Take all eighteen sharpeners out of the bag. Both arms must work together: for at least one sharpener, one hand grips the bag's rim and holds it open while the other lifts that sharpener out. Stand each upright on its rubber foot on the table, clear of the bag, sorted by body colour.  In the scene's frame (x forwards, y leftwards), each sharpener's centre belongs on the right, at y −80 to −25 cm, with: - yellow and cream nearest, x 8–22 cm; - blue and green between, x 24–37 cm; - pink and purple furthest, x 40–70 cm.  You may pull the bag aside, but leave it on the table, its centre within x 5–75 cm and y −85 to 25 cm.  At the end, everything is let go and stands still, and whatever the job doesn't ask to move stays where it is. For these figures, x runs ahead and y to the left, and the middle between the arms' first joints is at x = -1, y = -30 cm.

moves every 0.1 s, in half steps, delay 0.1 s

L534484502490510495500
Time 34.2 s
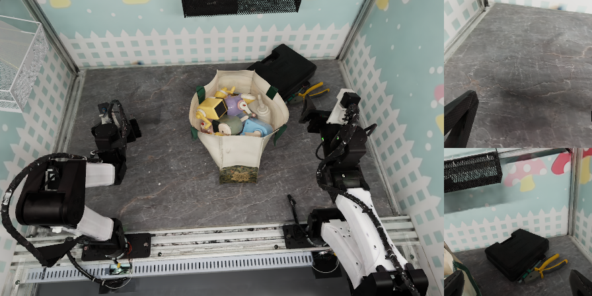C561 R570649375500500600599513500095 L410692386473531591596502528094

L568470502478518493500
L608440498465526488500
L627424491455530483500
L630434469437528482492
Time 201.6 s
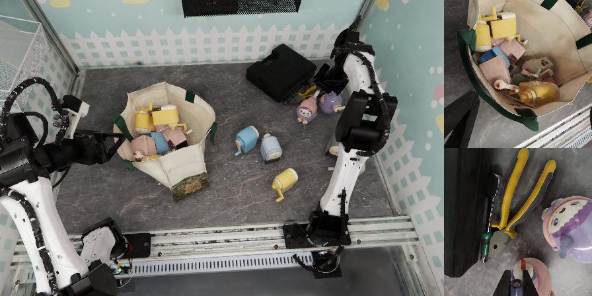C561 R588692421489594531580527447010 L431643340551553568586461466092

R482472495508494508491
R488482497504496506491
R494496498
R498506498
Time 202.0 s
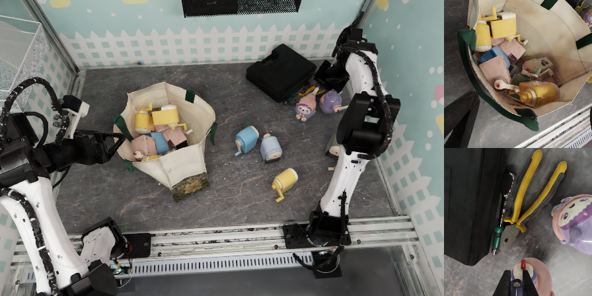C561 R585687421485592535581532451010 L431643340551553568586461466092

R500508498
R502508498
R502508498
R502508498
R502508498
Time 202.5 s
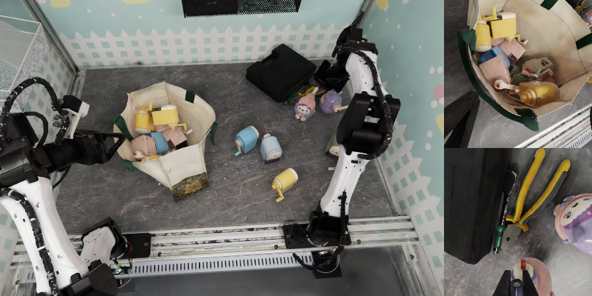C561 R585687420484592535581533451010 L431643340551553568586461466092

R502508498
R502506500
R502506500
R504522500500500502491
R506536498504500504491
R504548498504500504491
R502542502506500504491
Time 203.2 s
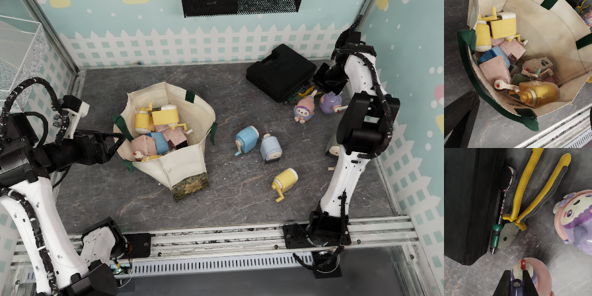C561 R584692419483593533580532450010 L431643340551553568586461466092

R505516512512500503491
R509516513510500499491
R511516513508502496491
R511516513506502494491
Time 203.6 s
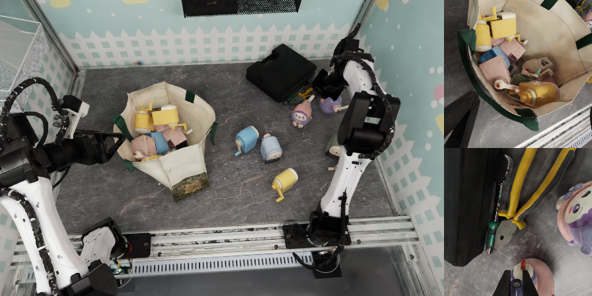C561 R583695418479592534579536451010 L431643340551553568586461466092

R509514511504502494491
R509514511504502494491
R510514509504502494522
R512514509504502494522
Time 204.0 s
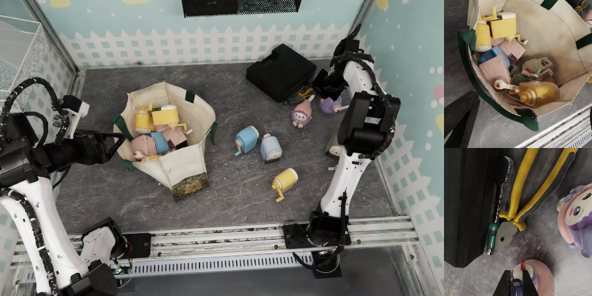C561 R584695419479591535579537452011 L431643340551553568586461466092

R510510507502502496518
R504502502
hold
hold
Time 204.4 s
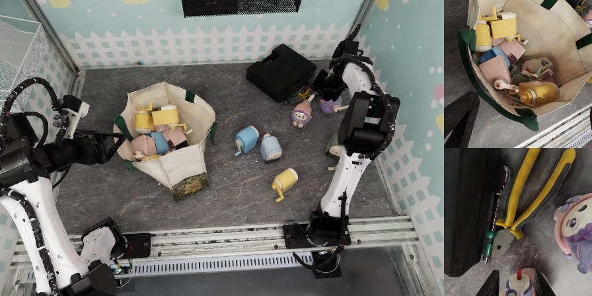C561 R585696420482591537580536452031 L431643340551553568586461466092

R503474486
R507446476
R512396465
R518348457
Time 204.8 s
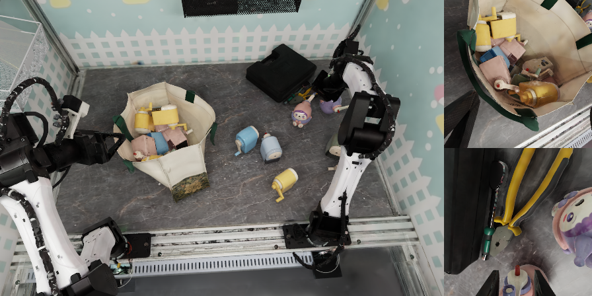C561 R585695419481592535580535451031 L431643340551553568586461466092

R514364463
R506404466
R496460470
R493490478494496502500
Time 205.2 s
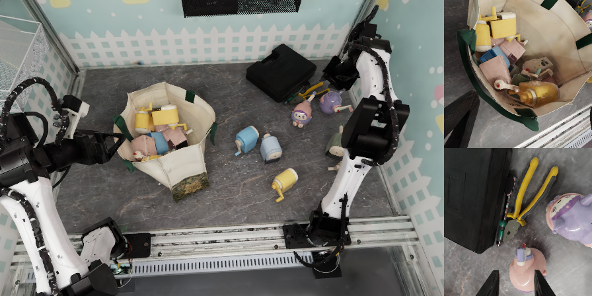C561 R588678417483591539579536451031 L431643340551553568586461466092

R495492486
R497490490
R496488492
R498486496
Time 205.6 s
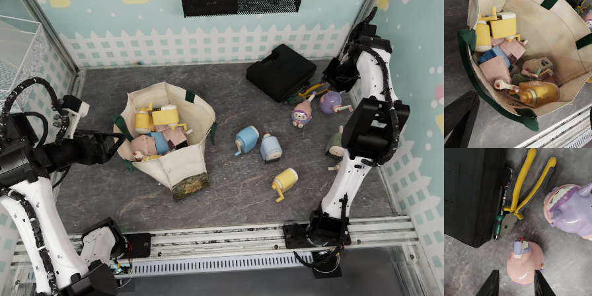C561 R588679415482592536580535451031 L431643340551553568586461466092

R498486500
R500486502
R500486502
R500488502
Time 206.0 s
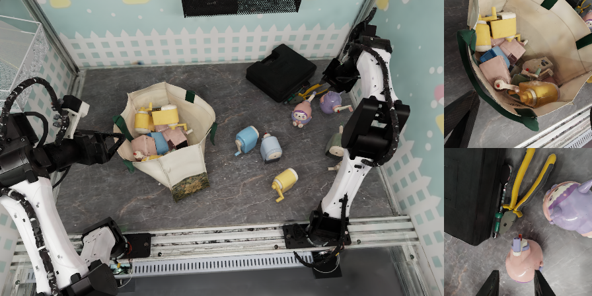C561 R588679414482592535580534451031 L431643340551553568586461466092

R500490502
R500494502
hold
hold
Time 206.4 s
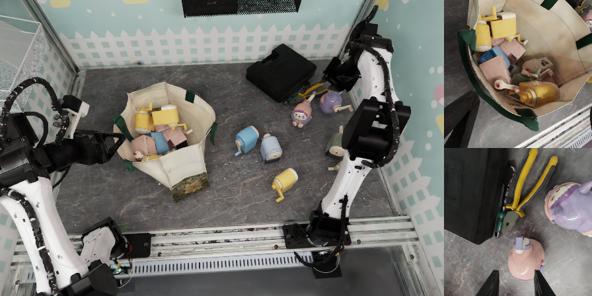C561 R587677414482591536580535452031 L431643340551553568586461466092

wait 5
L504504500492498508500
L506506500481498517500
L508508502470494530500
L502510504464486540500
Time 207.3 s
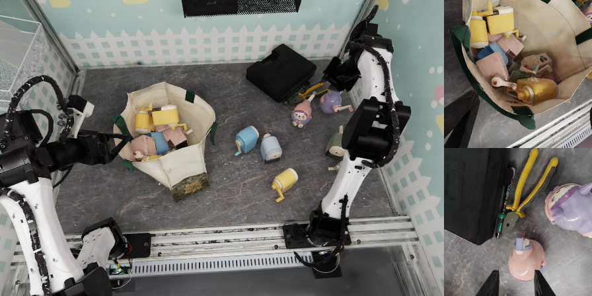C561 R587677414482591537580535452031 L432644339551555566586461466092

L504528506455478548500
L504542508449470555500
L515556513449464561500
L521564519450458565500
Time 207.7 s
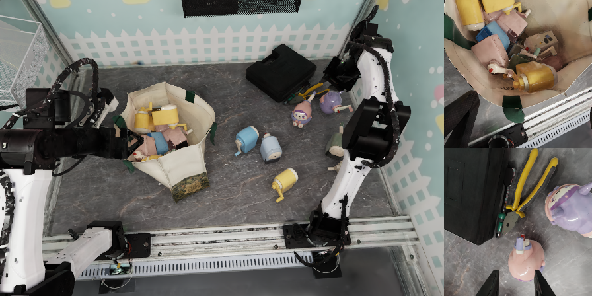C561 R587677414482591537580535452031 L441645339539578549591475467092

L525570519458456564500
L525564517469458560500
L515550511481462551500
L510532505490468541500
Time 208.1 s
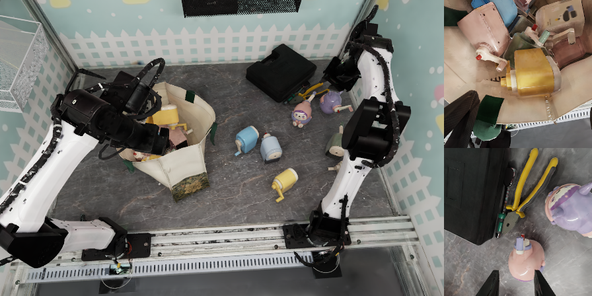C561 R587677414482591537580535452031 L453656341510596527598496478092

L494514506496474528500
L484504503501482520500
L478498503503488514500
L480496501503492512500
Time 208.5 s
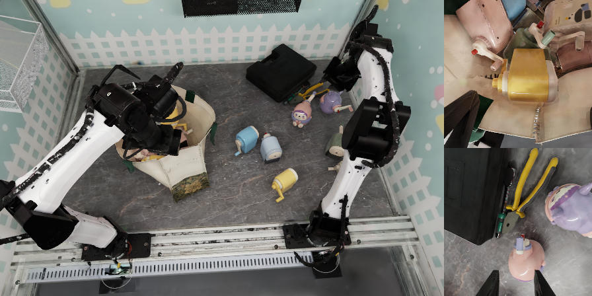C561 R587677414482591537580535452031 L456660342498597524599506488092

L482496501503496510500
L484496501503496510500
L488496501502498508500
L492496502
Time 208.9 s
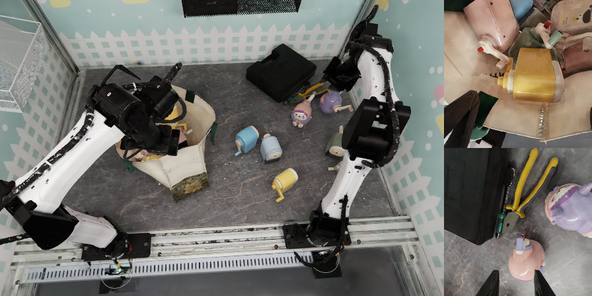C561 R587677414482591537580535452031 L454659342494597524599509490092

L496498502
hold
hold
hold
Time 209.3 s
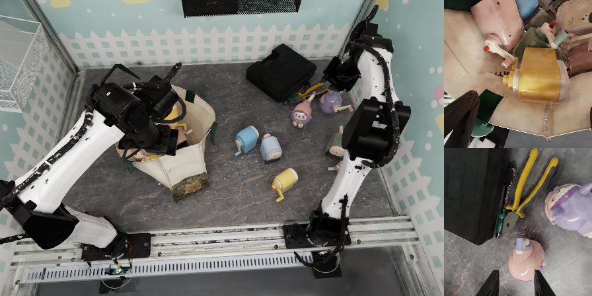C561 R587677414482591537580535452031 L453659342492597525599511490092

hold
hold
L502530498494502500500
L502558496488504501500
L500578492482504501500
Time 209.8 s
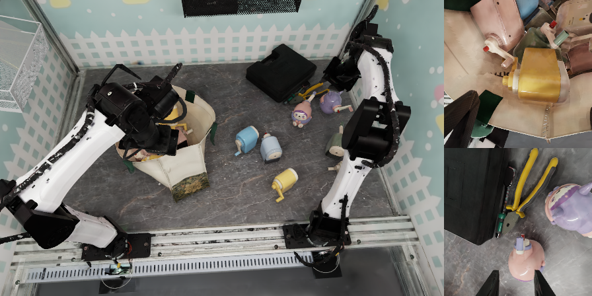C561 R587677414482591537580535452031 L453660342491597524599512490092

L503580486478504499500
L503570488480502497500
L503564486480502497500
L505556486480502497500
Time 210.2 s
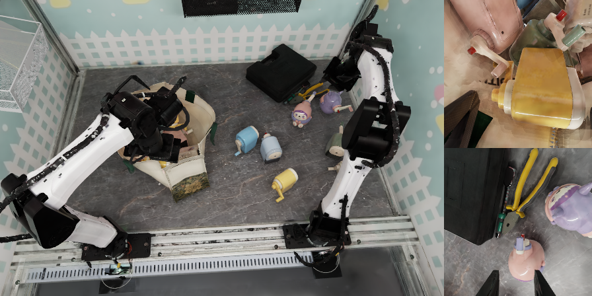C561 R587677414482591537580535452031 L453671341489598516599513489092

L503552486482502497500
L503536488486504495500
L503526488490504495500
L501520488490504497460
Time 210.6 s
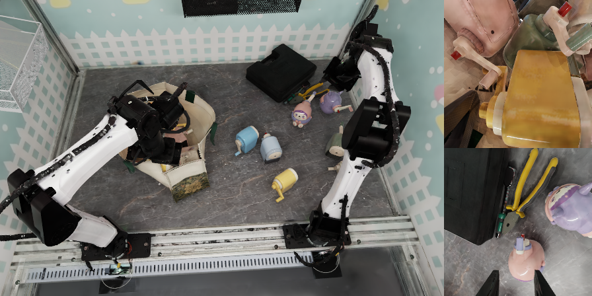C561 R587677414482591537580535452031 L453676340490599511599511489092

L501518488492502500460
L497518488492502500460
L497518488492502500460
L497518488492502500460
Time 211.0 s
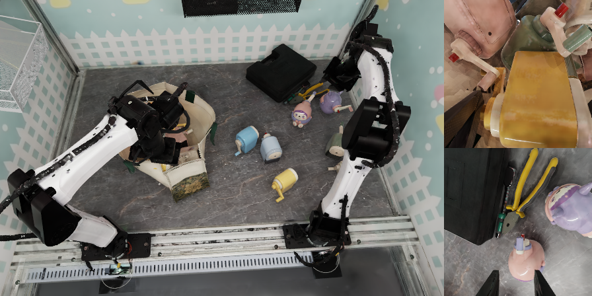C561 R587677414482591537580535452031 L453676340491599511599510489084

L497516488492502502490
L497516488490502503490
L497516488490502503490
L497516490490502503490
L497516488490502503490
L497516488490502503490
L497516488490502503490
L497516490490502503490
L497516490490502503490
L497516488490502503490
L497516488490502503490
L497516488490502503490
L497516488490502503490
L504494498496502502490
L512472507500500500490
L517446515506500500490
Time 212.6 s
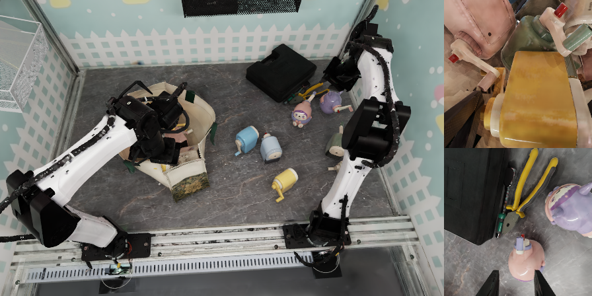C561 R587677414482591537580535452031 L453676340491599511599510488084

L521422525514500497490
L524396533526502493490
L526382540537502492490
L542382540539508484490
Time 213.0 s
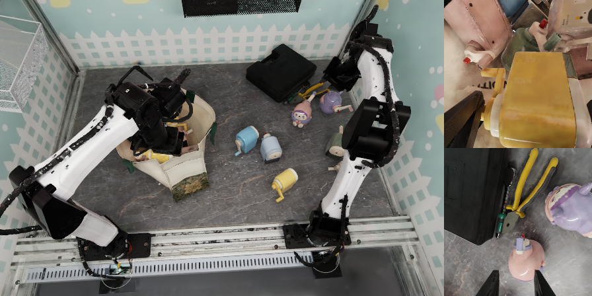C561 R587677414482591537580535452031 L457665345494598517599508488083

L554388537539512480490
L561406527533516478490
L567418524529520478490
L547442519521514483490
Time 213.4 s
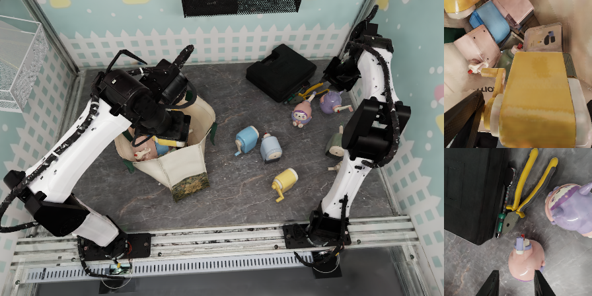C561 R587677414482591537580535452031 L465651349505594533598501482083

L531460516517508487490
L517474513513504491490
L515476511511504491490
L515476511511504491490
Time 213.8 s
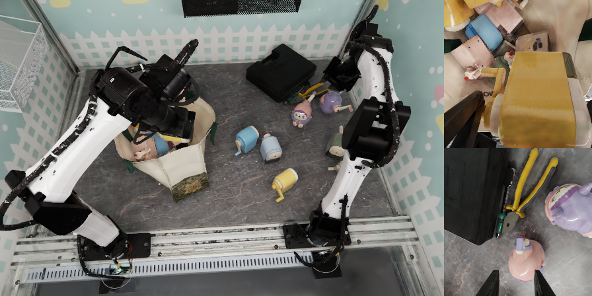C561 R587677414482591537580535452031 L468648350509593536598499478083

L515476511511502491490
L514478509508502492490
L510480507508502492490
L504486504504500496490
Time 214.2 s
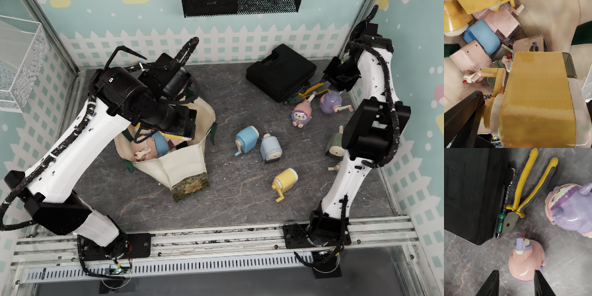C561 R587677414482591537580535452031 L470646351512592538597497477083

L502494502
L498496498
hold
L498502498
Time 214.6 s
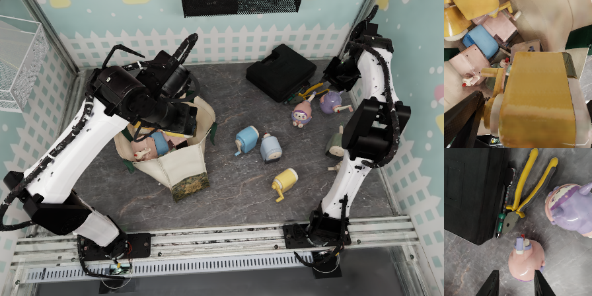C561 R587677414482591537580535452031 L470644351513591540597496477083

L498502498
L498502498
L498502498
L498502498
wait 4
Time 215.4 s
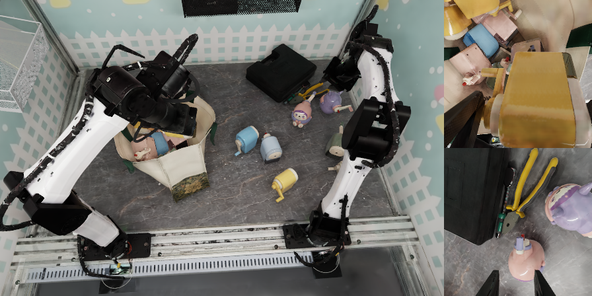C561 R587677414482591537580535452031 L470645351513591540597497477083

hold
L525478489504510492490
L551456477509522484490
L588448461509538480490
L611454450507548482490
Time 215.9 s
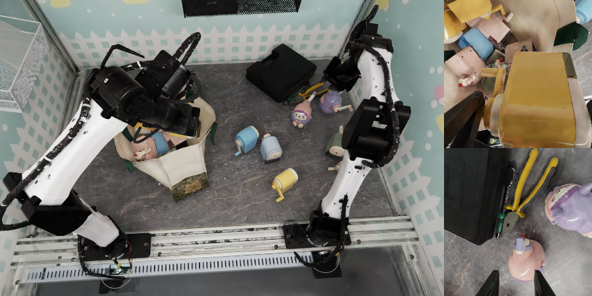C561 R587677414482591537580535452031 L475640348519589541595493471083

L625502451498556496490
L629544453492558508490
L614590460485556519490
L606610468483552525490
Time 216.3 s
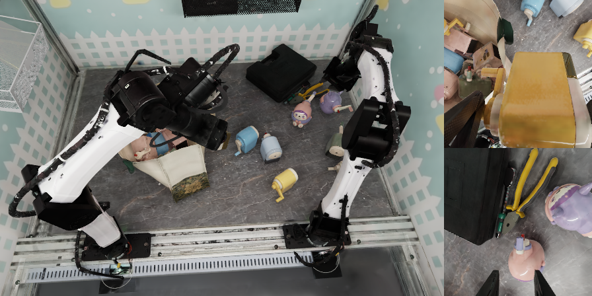C561 R587677414482591537580535452031 L493641340531589533584491446083

L584624471482546527490
L570638472480542531490
L550648469478540535490
L538652468476538537490
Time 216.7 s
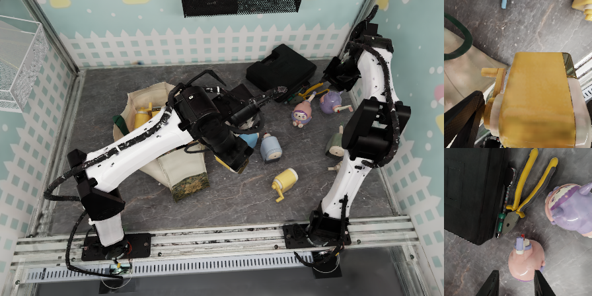C561 R587677414482591537580535452031 L506660336521596517570497429083

L520654465476536541490
L504654462474536541490
L490640461476534541490
L478626463476532539490
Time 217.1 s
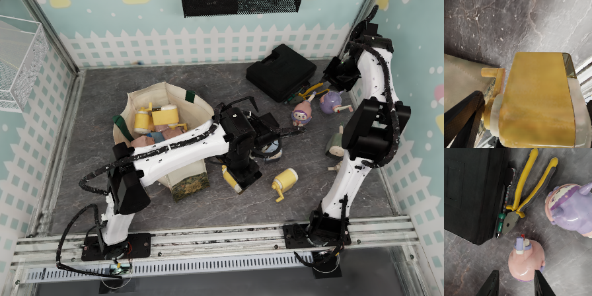C561 R587677414482591537580535452031 L511683332502600503557502418083

L476592471482534531490
L471564476486536527490
L475550487491528518490
L476550493495518512490
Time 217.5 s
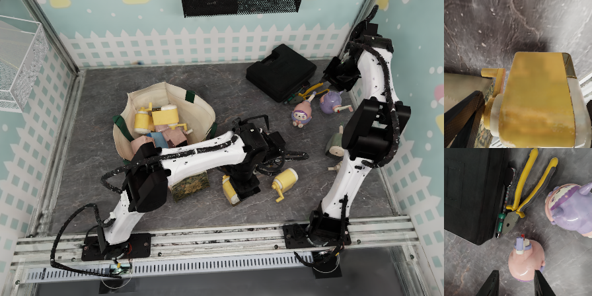C561 R587677414482591537580535452031 L511697329489599497544502410083

L478556495495510510490
L480554497498506508490
L486536497498504506490
L484526497498504508490
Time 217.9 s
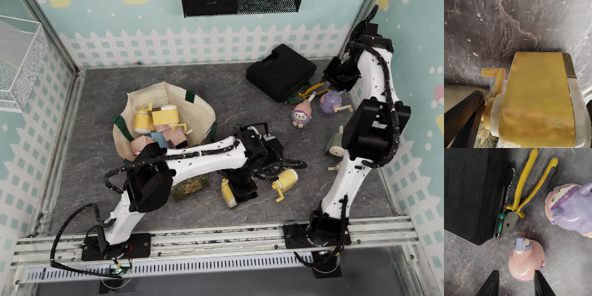C561 R587677414482591537580535452031 L510702328487599497539502408083

L482524497498504508490
L480524497497504510490
L480524495497502510490
L480524495497502510490
L480524495497502510490
L482524497497502510490
L482524497497502510490
L482524497497502510490
L482524497497502510490
L482524497497502510490
L482524497497502510490
L482524497497502510490
L482524497498502508490
L484524497498502508490
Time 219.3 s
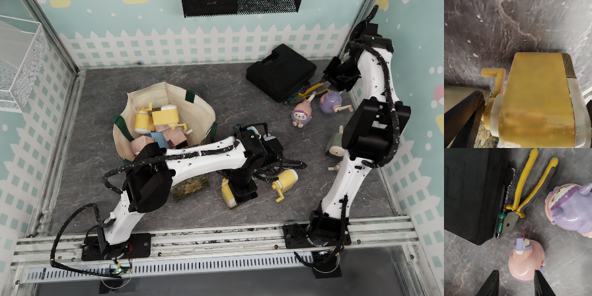C561 R587677414482591537580535452031 L510702328488599497539502408082

L484524497497502510490
L484512497497502510514
L484500497497502510514
L486476497497502510512
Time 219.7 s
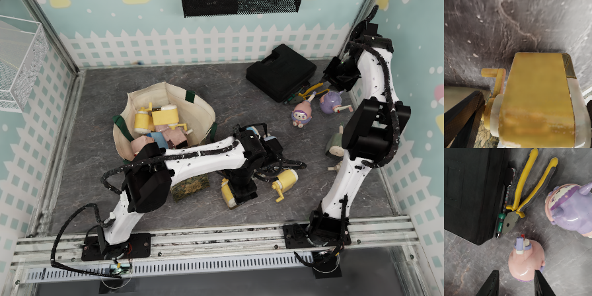C561 R587677414482591537580535452031 L510703328488599497538502408088

L490448497496500508500
L494404498498500506500
L490374497496500508500
L478408491495500512500
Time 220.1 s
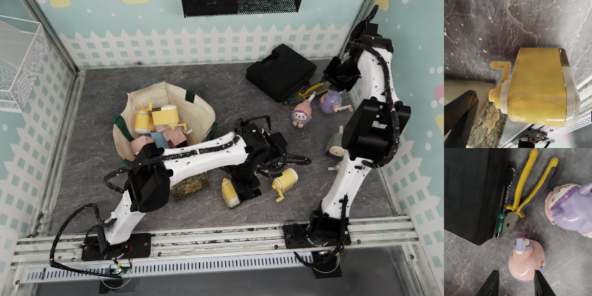C561 R587677414482591537580535452031 L513694330490600499538503408094

L467452486491500518500
L461492484489500521500
L471500486491500518500
L480498491493500514500
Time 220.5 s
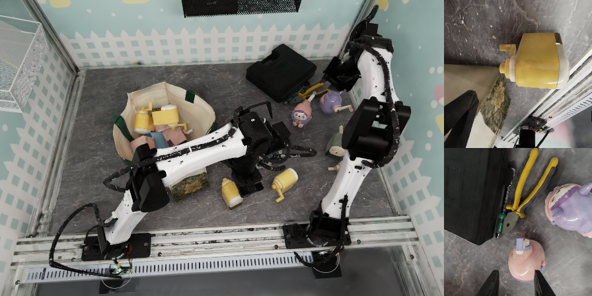C561 R587677414482591537580535452031 L512685329490599499538503407094

L484498493493500512500
L486494493495500510500
L486492493495500510500
L486492493496500508500
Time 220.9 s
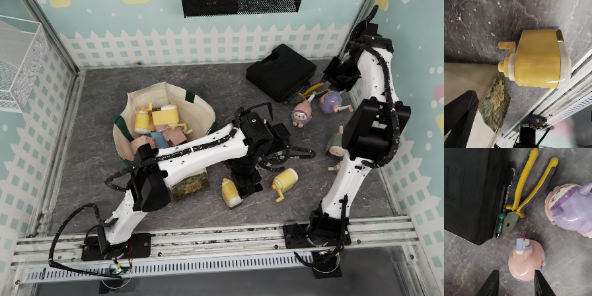C561 R587677414482591537580535452031 L511686329488599498538503407094

L486492493496500508500
L484494493495500510500
L484496493495500510500
L484496493495498510500
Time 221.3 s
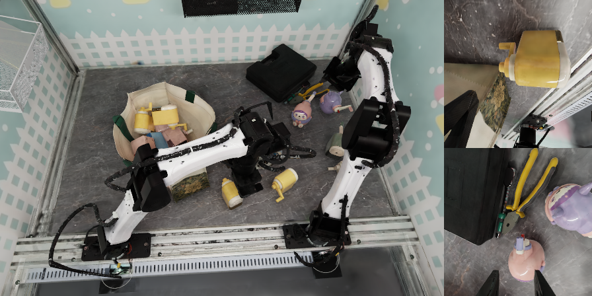C561 R587677414482591537580535452031 L511685329489599498537503407094

L484496493495498510500
L484496493495500510500
L484496493495500510500
L484496493495500510500
R465476490494502504500 L457496450498500508500
R429454478488506505500 L429494406500498506500
R390450462480508505500 L396482384502496498500
R361462446476510505500 L406458395511492475500
R356478428472512504506 L419444437517480449500
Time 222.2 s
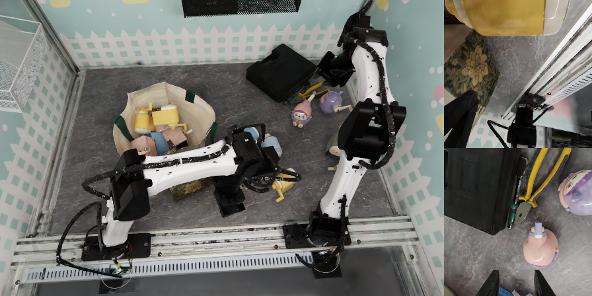C561 R577671413480592533579535449031 L494686313474596494535504406094

R364472420476514503506 L436448470518472431500
R374452425488512499506 L462436508519464415500
R376438431498508498500 L478420535517460407500
R378424453512500501500 L495400558521456403500
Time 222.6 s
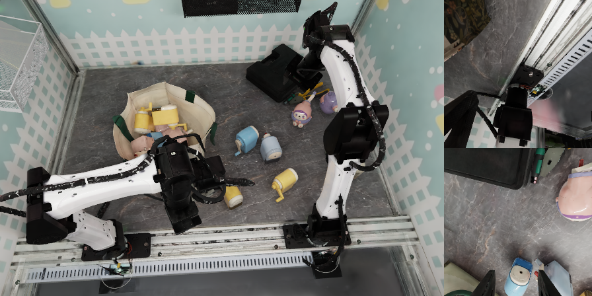C561 R552669404479595523578531446038 L469675304491600497546501411094

R381414473524494505500 L498388568525458405500
R382404491533488512500 L494380572531462410500
R382396499539484516500 L490370576537464414500
R372402493537480520505 L488362579549466419500
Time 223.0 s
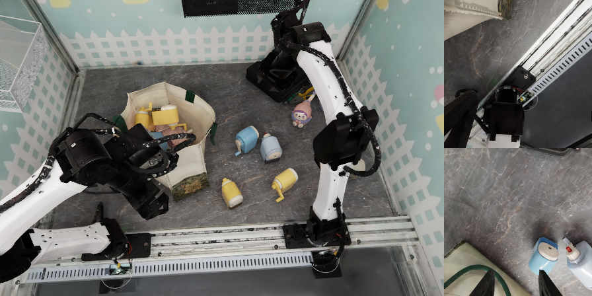C561 R530660399474593528581536454039 L455661309524597506569487429094

R365410484533480524505 L485360583556466425500
R362438462519484525500 L481376597562466435500
R363458446506486528500 L472388609567464444500
R372480429490492528500 L461420626565466452500
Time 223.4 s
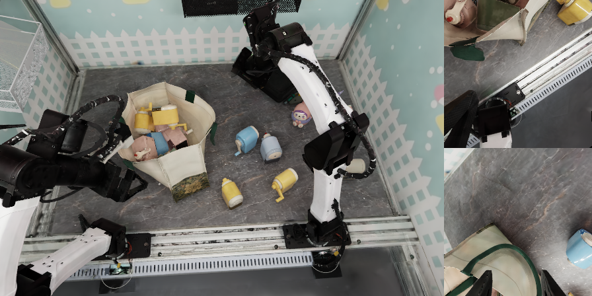C561 R509652395463586534582548468043 L445646316544584531584474453094

R379496415481496525500 L448436637566470460500
R389518402471500520500 L440458635566478468500
R396536394463502514500 L433470632567486476500
R408548387459504510500 L452466607563498489500
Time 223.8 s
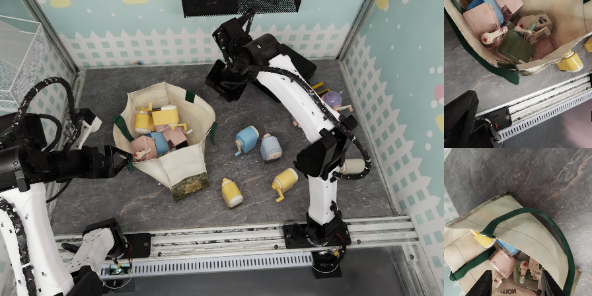C561 R489653381453585523578552466043 L435646327548571551588457478094

R416548385458508508500 L471456583560508503500
R426566384456510502500 L486448563555514513500
R432566386458512500500 L487454555551510515500
R447558415470510500500 L483458551547508517500
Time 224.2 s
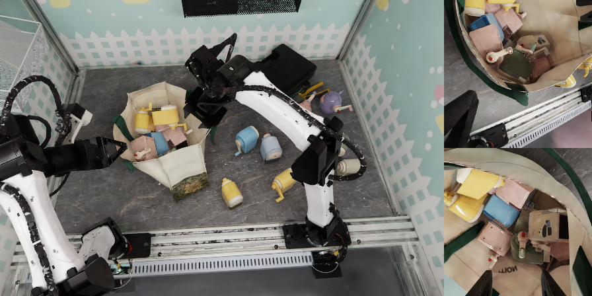C561 R477664362454588505578543455043 L432646333552564557584451478094

R457548444478508501500 L483460551547506517500
R473524476490508503500 L481464549541504516500
R485512487494506504500 L479468547537504516500
R493512490 L478472543533502516500
